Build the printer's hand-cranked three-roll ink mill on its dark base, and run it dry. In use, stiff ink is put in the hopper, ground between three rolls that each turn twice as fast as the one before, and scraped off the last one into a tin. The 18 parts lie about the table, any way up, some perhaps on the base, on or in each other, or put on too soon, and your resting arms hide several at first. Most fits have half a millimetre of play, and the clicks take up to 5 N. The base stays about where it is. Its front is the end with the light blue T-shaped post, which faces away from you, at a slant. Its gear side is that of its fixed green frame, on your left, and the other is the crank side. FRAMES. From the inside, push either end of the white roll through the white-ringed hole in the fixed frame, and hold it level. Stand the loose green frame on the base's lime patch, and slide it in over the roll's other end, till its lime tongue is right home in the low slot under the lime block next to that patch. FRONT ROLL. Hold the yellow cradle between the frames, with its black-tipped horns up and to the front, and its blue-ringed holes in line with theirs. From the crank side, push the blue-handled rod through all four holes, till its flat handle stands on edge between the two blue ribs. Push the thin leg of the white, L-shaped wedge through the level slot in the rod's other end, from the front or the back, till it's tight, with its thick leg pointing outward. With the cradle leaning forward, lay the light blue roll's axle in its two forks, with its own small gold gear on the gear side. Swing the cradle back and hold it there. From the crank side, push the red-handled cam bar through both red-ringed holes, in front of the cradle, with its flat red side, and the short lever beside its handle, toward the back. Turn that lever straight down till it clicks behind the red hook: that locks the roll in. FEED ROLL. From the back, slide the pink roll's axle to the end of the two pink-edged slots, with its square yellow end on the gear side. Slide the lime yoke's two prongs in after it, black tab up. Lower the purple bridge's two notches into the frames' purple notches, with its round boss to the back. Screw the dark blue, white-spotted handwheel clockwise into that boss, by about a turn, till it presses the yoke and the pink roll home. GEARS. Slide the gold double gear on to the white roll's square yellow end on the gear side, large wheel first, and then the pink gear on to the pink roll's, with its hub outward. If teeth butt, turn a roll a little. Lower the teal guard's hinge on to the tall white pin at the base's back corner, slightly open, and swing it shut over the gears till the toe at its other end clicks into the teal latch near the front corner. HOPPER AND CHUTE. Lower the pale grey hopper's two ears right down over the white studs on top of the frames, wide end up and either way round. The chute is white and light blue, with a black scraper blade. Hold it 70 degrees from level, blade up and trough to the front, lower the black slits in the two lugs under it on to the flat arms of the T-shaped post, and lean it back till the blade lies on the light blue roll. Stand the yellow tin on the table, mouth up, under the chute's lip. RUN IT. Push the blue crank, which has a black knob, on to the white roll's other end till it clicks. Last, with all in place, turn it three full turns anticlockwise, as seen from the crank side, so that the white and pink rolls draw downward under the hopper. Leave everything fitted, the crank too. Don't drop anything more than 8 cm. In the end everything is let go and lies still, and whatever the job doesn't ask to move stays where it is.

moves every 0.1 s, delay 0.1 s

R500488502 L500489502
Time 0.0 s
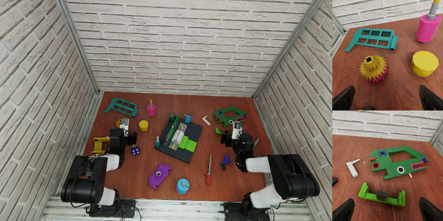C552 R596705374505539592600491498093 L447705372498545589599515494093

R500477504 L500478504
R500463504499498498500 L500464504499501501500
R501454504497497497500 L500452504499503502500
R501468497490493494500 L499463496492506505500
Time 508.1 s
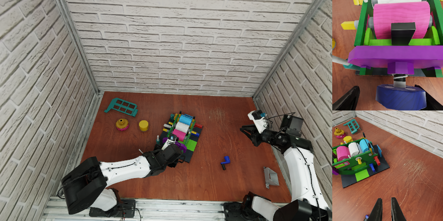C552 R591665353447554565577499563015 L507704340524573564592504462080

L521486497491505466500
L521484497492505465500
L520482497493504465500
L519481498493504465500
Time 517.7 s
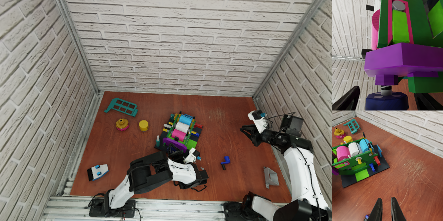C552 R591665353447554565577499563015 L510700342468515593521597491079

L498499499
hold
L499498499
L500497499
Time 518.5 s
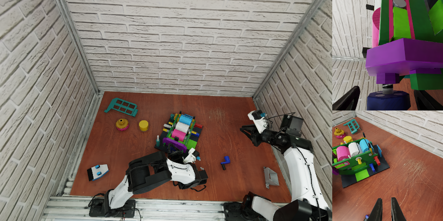C552 R591665353447554565577499563015 L510699342468515594520597491079

L500502499
hold
L499502498498499495500
L498502497496499490500
L499501497493500483500
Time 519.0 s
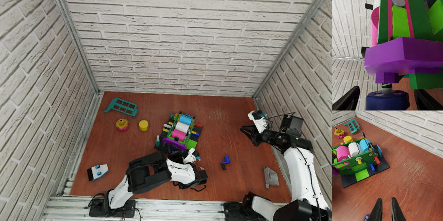C552 R591665353447554565577499563015 L509700342468517593522597490079

L501500499491500478500
L506501500490501475500
L509504501489501475500
L508507502489501475500
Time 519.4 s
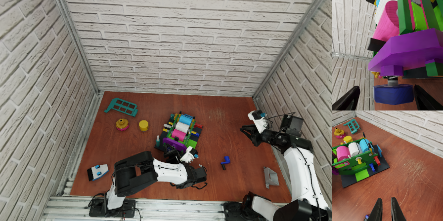C552 R591665353447554565577499563015 L508698340473531591541589482079

L508508502488501475500
L509506502488501475500
L510505502489501474500
L510504502489502474500
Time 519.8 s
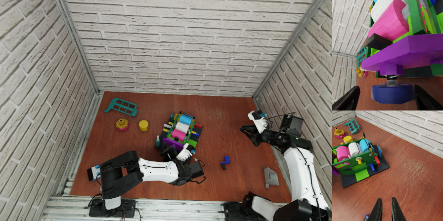C552 R591665353447554565577499563015 L508699340481547586561575473079

L510504501489502474500
L511503501489502473500
L513502501489502473500
L513502501489502472500
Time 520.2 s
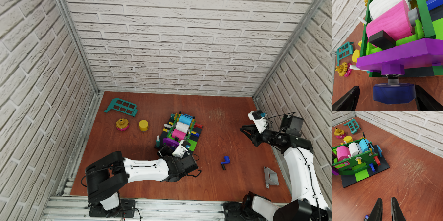C552 R591665353447554565577499563015 L508700340494559580576555465079

L513501501489501472500
L513500501490501471500
L514499501490501471500
L515499501490501470500
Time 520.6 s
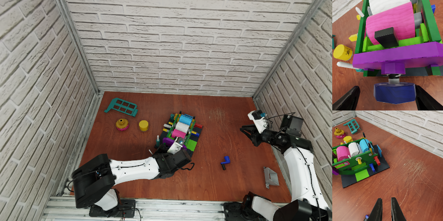C552 R591665353447554565577499563015 L508701340509568573586531460079

L516497501490501470500
L517496501490502470500
L517494501490502469500
L517493502492502471500
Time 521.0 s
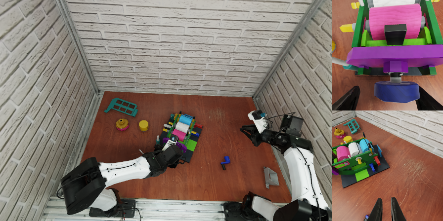C552 R591665353447554565577499563015 L508703339525572565591505459079

L517492502493502473500
L517491502496502480500
L516490503498502486500
L514489503501502490500
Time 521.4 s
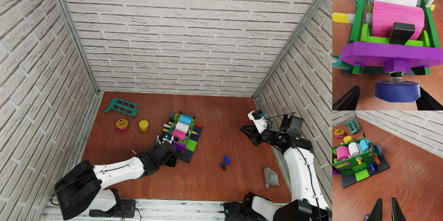C552 R591665353447554565577499563015 L509703339538571559590484460079

L511490505502501492500
L509490506502500494500
L508491506502500494500
L506493505502500496460
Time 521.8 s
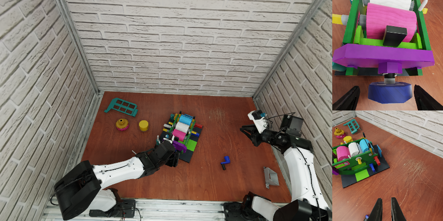C552 R591665353447554565577499563015 L510703338542570558589481459079

L505494504502500497460
L503497502501500498475
L502497502501500499487
L502497502501500499488
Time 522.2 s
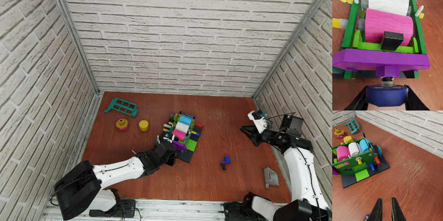C552 R591665353447554565577499563015 L511701339544569558589478459049

L502497502501500499488
L502498503503500504490
L502498503505500508490
L501498504508499514490
L499498506510499520490
L499498506511499523490
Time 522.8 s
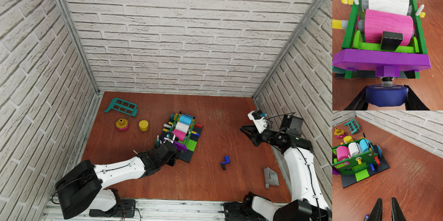C552 R591665353447554565577499563015 L511702339539570560590484460049

L499498506512500524490
L499498506512500525490
L499498506512500525490
L499498506512500525490
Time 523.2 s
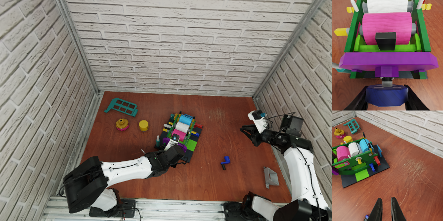C552 R591665353447554565577499563015 L511702339523570567591508460049

L499498506512501525490
L499497506512501525490
L499497506512501524490
L500497505512501524490
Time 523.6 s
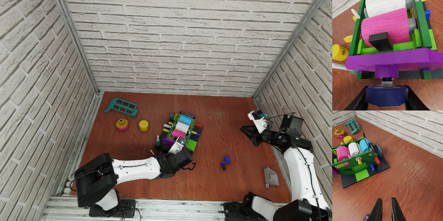C552 R591665353447554565577499563015 L510701340509567573587530461049

L500497505511501524490
L500497505510501523490
L501497505509501521490
L502498504507501515490
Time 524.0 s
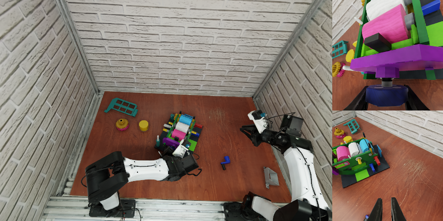C552 R591665353447554565577499563015 L510701340495559581577553466049

L502498504505501510490
L503498503503501506490
L503498503502501505490
L503498503502501505490
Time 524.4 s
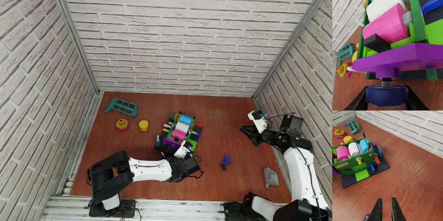C552 R591665353447554565577499563015 L510701340491556582573560468049

L503498503502501505490
L503498503502501505490
L503498503502501505490
L503498503502501504490
L503498503502501504490
L503498503502501504490
L503498503502501504490
L503498503501501503490
L503498503501501503490
L503498503501501503490
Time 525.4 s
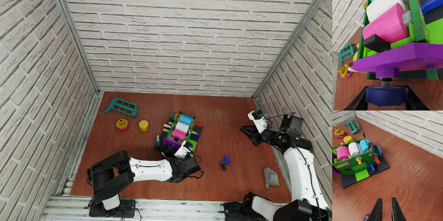C552 R591665353447554565577499563015 L510701340490555583572561468049

L503498503501501503532
L503499503501501503532
L501499502501500503521
L495502500500500505500
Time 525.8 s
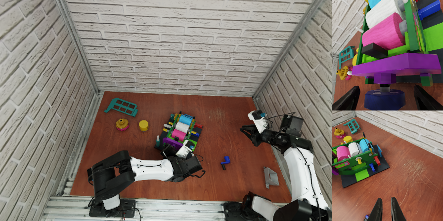C552 R591665353447554565577499563015 L512700341492554583573560467079

L492502499500499505500
L492502498500499504500
L492502496498499498500
L493502494495500492500
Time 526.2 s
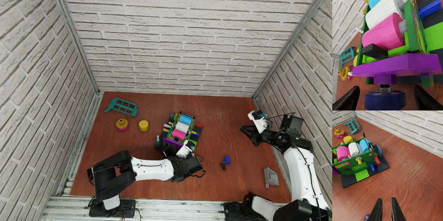C552 R591665353447554565577499563015 L512700341491554584571562467080

L495502494492500484500
L498501494490500477500
L504499495489501472500
L508500495488501470500
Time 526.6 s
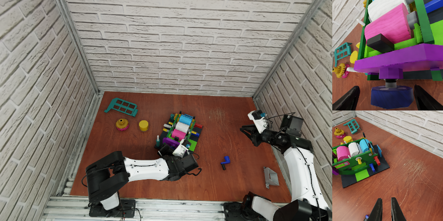C552 R591665353447554565577499563015 L509701341494558581575556466080

L510501494487502470500
L511501494487502469500
L512501493487503469500
L513500493487503468500
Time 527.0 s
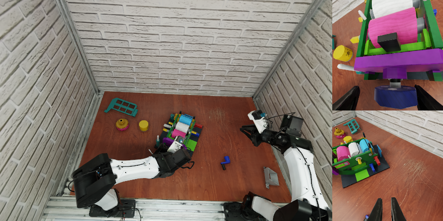C552 R591665353447554565577499563015 L508701341509567574588530462080

L514498493487504468500
L515497492488504467500
L516495492488504467500
L516494492488504467500
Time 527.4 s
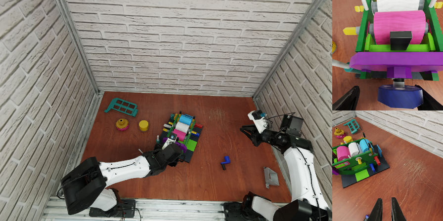C552 R591665353447554565577499563015 L508702341525571566592503461080

L517493493489504467500
L517491493489505467500
L516490492489505467500
L516488493489505467500
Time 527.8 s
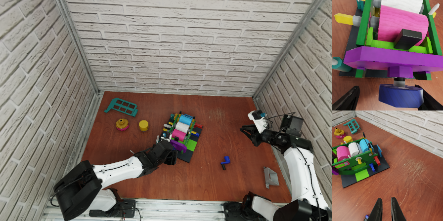C552 R591665353447554565577499563015 L508703340543569558590475463080

L515487493490504467500
L514487493490504467500
L514486493491504467500
L513485494491504467500
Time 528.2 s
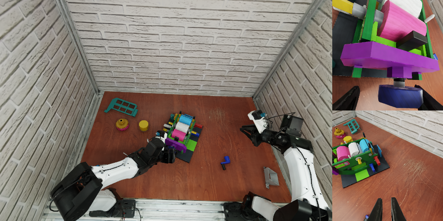C552 R591665353447554565577499563015 L510704340560562550580449468080

L512485494492504470500
L512485494493505472500
L511486493495505479500
L510487494498505485500
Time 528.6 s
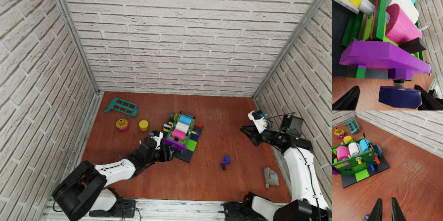C552 R591665353447554565577499563015 L510703340572552547567430475080

L509487494500505490500
L508490493501505492500
L506492493500504494500
L505493493500504495500
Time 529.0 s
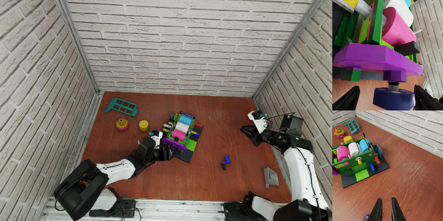C552 R591665353447554565577499563015 L511702340575547545562425476080

L504494494500503496500
L503495496501503497500
L502496497501502498500
L501496499
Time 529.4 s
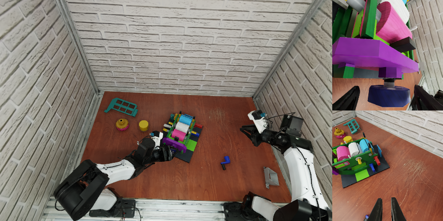C552 R591665353447554565577499563015 L512701339578545543558423475080

L500497500
hold
hold
hold
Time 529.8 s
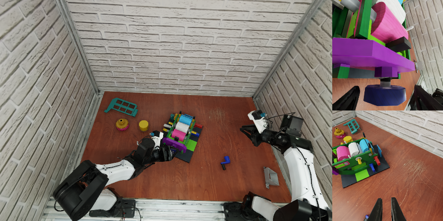C552 R591665353447554565577499563015 L513700338579544543557422474080

hold
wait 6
L500501500500499500460
L500501501500499500460
L500500501500499500475
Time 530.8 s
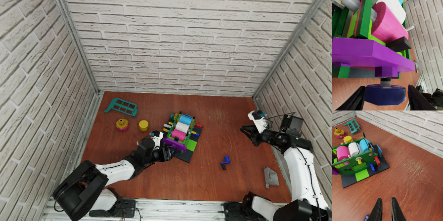C552 R591665353447554565577499563015 L513700338579544542557422474056

L500500500500500500487
L500500500500500500487
L500500500500500500487
L501500500503500505490
L501501501505500510490
L500501502508499517490
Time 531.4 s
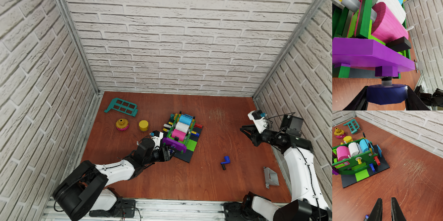C552 R591665353447554565577499563015 L513700338579545543558423473050

L499501504509498521490
L498502504511499524490
L497502505512499526490
L497502505512499527490
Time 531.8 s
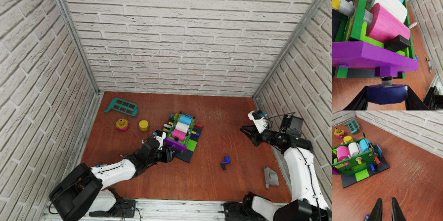C552 R591665353447554565577499563015 L512700339569554547571437468050

L497502505512499527490
L497502505512499527490
L497502505512499527490
L497501505512499527490
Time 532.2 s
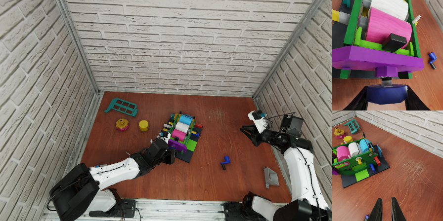C552 R591665353447554565577499563015 L512701339555564554584461462050

L497501505512499527490
L497501505512499526490
L497501505512499526490
L497501505512499527490
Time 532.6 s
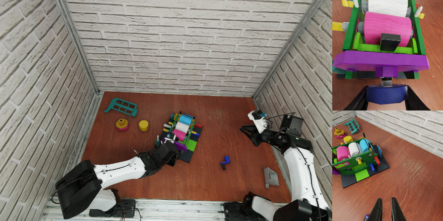C552 R591665353447554565577499563015 L512701339540569560590484460050

L497500505512499527490
L497500505512499527490
L497500505512499526490
L497500505512499526490
